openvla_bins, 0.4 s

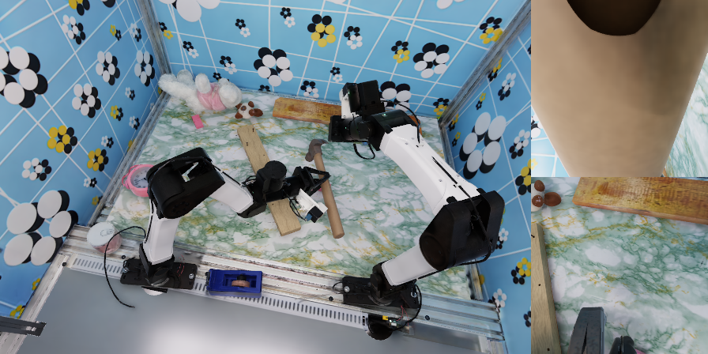R 203 -134 832, -16 -12 98, 99 1 17, 1. L 168 6 849, 93 -20 31, -16 55 82, 35. Camera 851, 2 -54 -84

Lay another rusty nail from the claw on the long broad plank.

148 107 150 131 135 132 0 128 128 128 128 128 128 35
